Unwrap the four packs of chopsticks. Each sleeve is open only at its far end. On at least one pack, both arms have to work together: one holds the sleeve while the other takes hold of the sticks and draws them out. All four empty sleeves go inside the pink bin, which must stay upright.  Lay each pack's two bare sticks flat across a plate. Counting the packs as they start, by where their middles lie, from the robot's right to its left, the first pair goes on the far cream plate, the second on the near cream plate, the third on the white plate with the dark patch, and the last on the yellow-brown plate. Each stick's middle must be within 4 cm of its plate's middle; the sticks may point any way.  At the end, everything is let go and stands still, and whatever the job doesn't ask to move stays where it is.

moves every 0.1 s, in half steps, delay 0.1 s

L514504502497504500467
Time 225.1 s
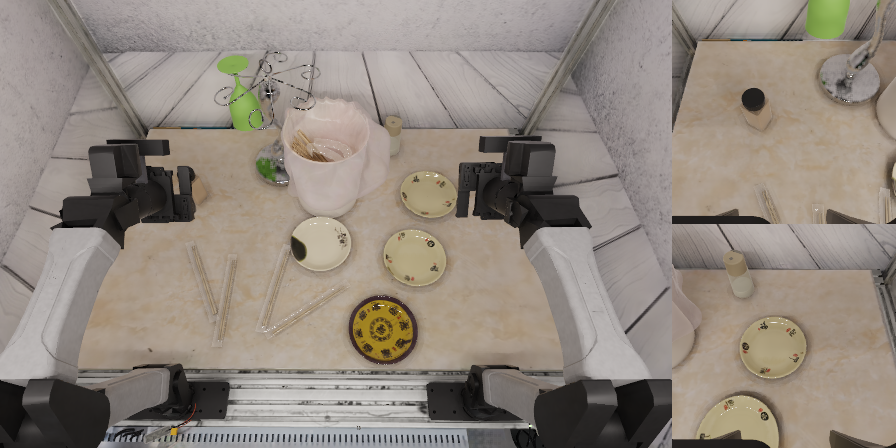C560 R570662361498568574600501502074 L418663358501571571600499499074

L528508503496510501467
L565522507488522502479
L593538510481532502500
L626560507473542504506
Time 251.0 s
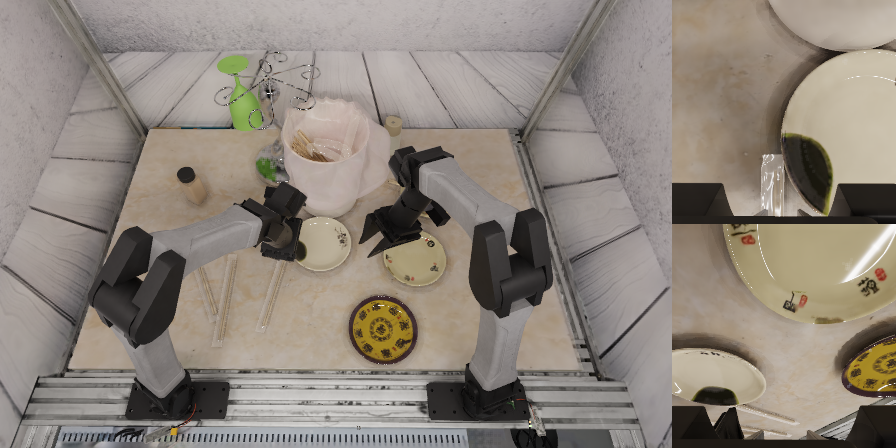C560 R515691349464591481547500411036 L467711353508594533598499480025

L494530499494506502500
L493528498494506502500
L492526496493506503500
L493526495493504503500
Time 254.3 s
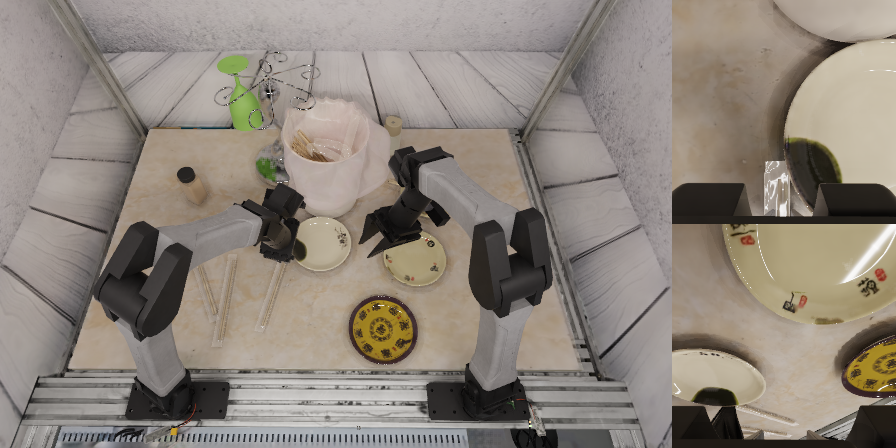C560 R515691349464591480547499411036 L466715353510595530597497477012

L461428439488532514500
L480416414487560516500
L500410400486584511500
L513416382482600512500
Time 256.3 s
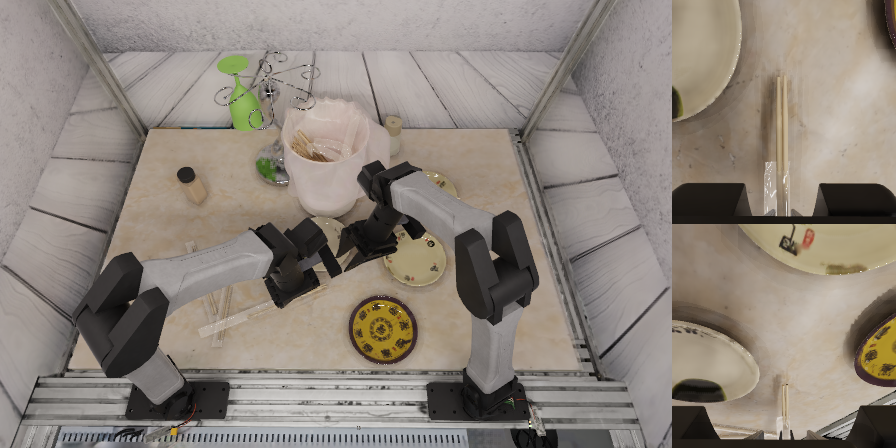C560 R502695342466591478547496412036 L468706324513599504547497412012

R475488492507504505500 L520458512521500468500
R486486498507504505500 L519462511515502478500
R493486501505504506500 L516466510512502483500
R496484501505504506500 L516464510512502486500
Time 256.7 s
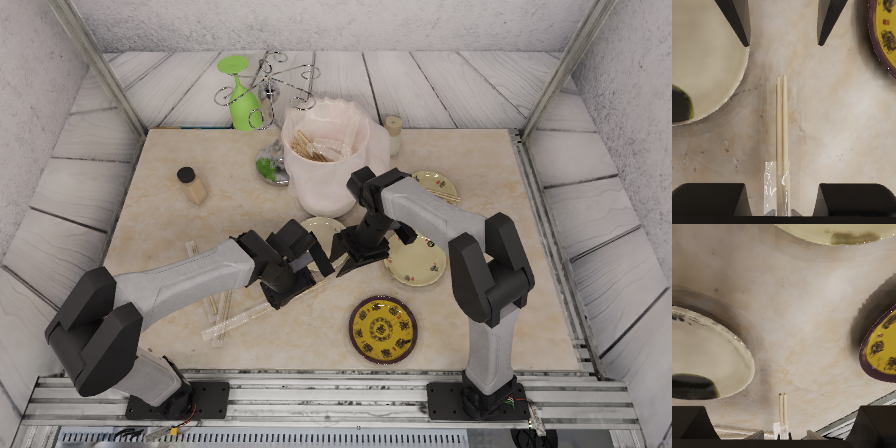C560 R498696340466592478547496412036 L469705325522597509547497412012

R496484501505502506500 L515464509512500486500
R496484501504502505500 L513464507510500487500
R496484501505502506500 L512464506510500487500
R496484501504502505500 L511468507508500488500
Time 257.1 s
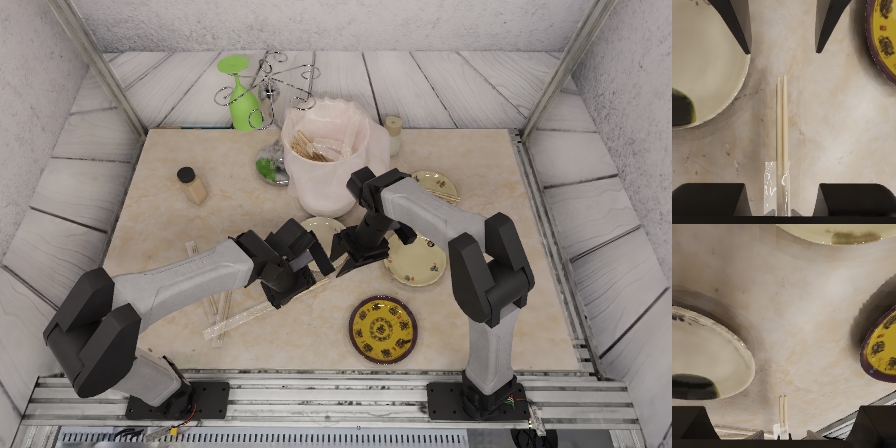C560 R498697340466592478547496412036 L470704325525596510547497412012

R496484501504502505500 L508478504507500492500
R496484501 L504490502
R496490501
R496496498
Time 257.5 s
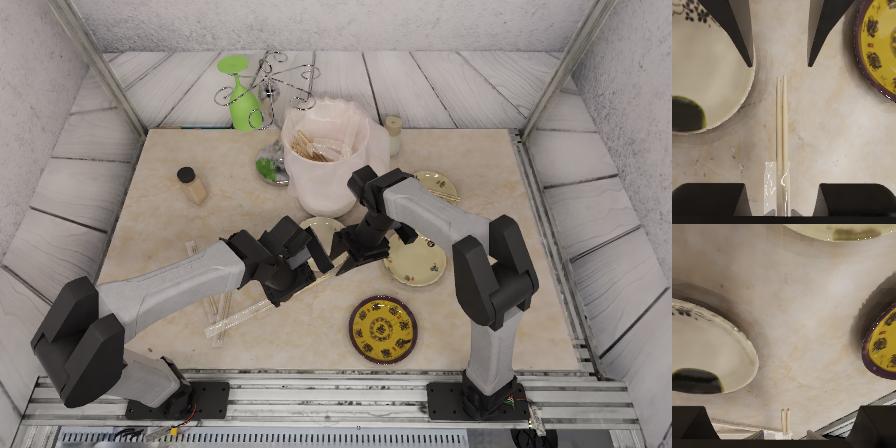C560 R498695340465592480546499411036 L471701326529595513546498411012

hold
hold
hold
hold
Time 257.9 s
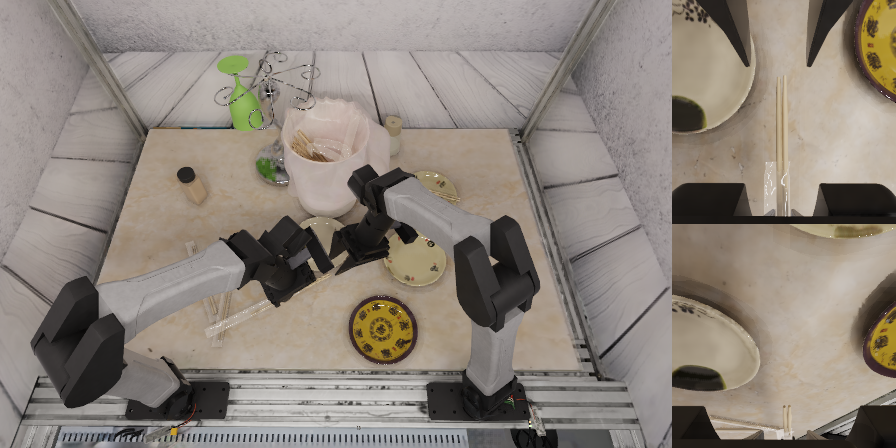C560 R498694340464591481546499411036 L471701326529595513546498411012

hold
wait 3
R491506502502504499500 L500500500500500500508
R479508506503506500500
R463518499504506502500
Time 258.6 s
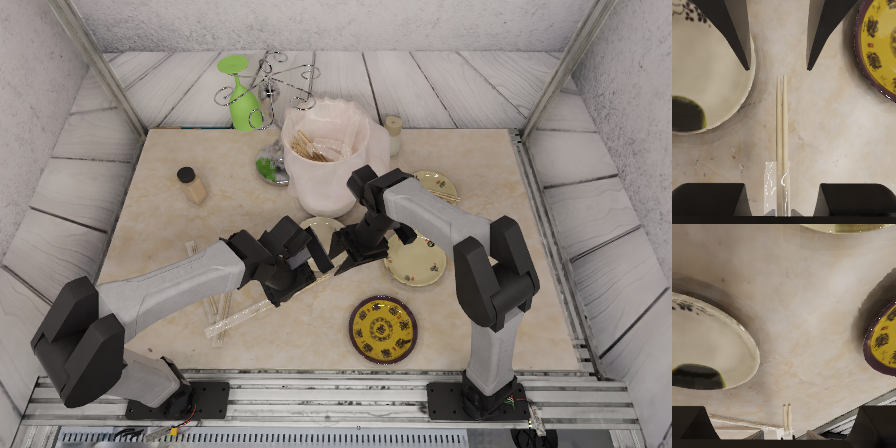C560 R497694340464591481546499411036 L471701326529595513546498411012

R451524493504506502500
R447536481503504500500
R448540477502500499500
R462540482
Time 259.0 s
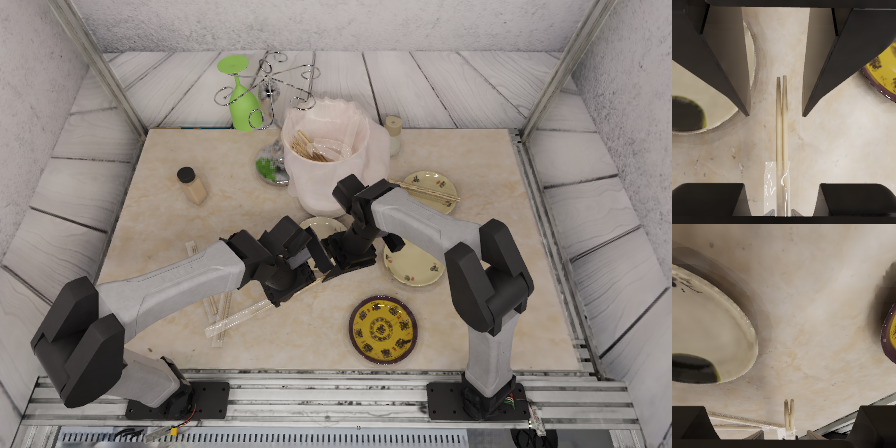C560 R489697336462591482546501411036 L471701326529595513546498411012

R474542487498500497500
R489540496496502495500
R496536501497502493500
R501534502497502493500
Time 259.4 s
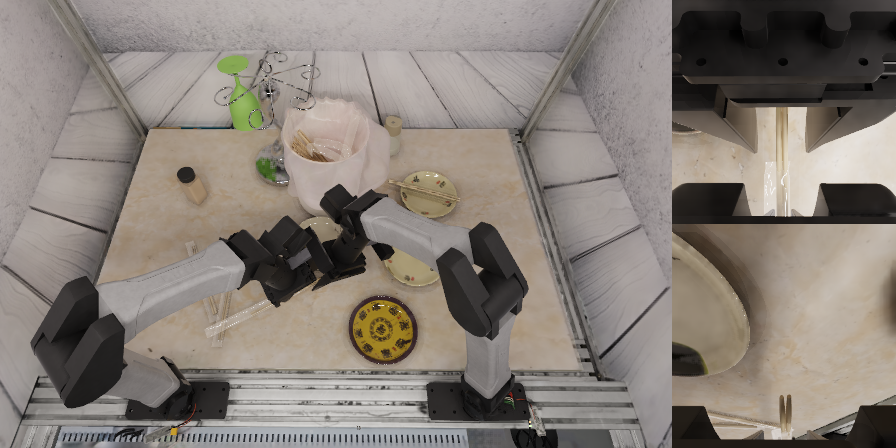C560 R485699333462591482547502412036 L471701326529595513546498411013

R503532500497502493500
R504532502497502493495
R504532502497500493495
R504530502497500493495
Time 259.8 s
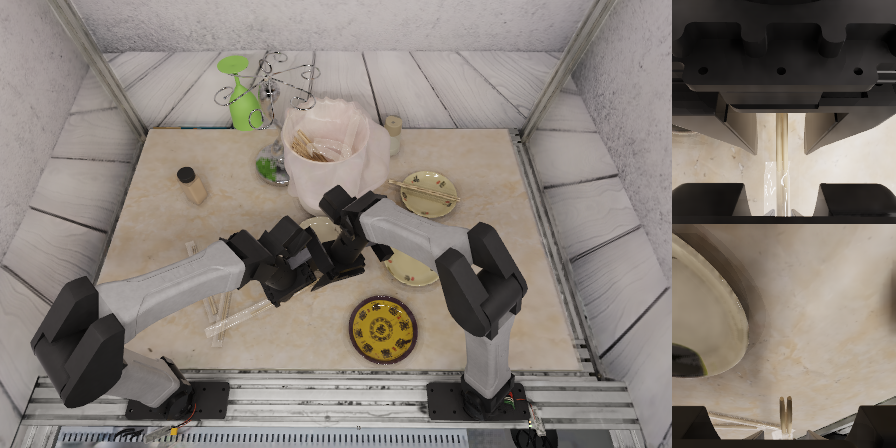C560 R484699333462591482546502411032 L471701326529595513546498411013

R504526502498500494495
R502514503499500496495
R502504503502500499495
R514502504502496499495
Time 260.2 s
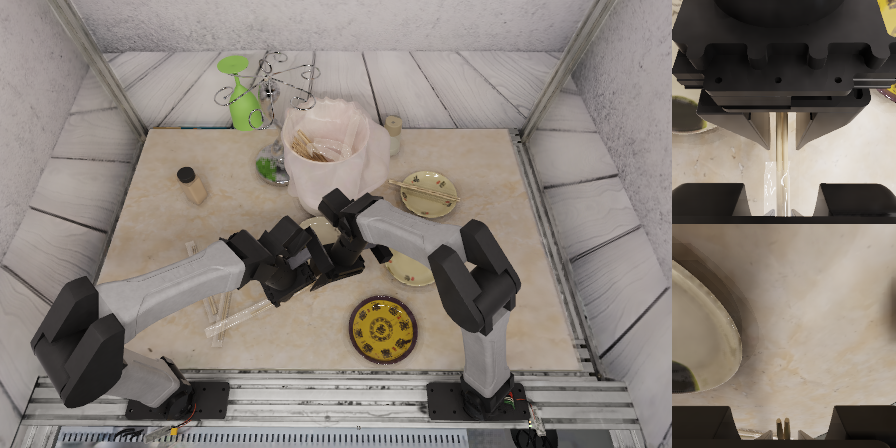C560 R485703333464591480546499411021 L471701326529595513546498411013

R527502504502492499495
R554500516502490499495
R577500526500488497495
R605496542499492496495 L499498498
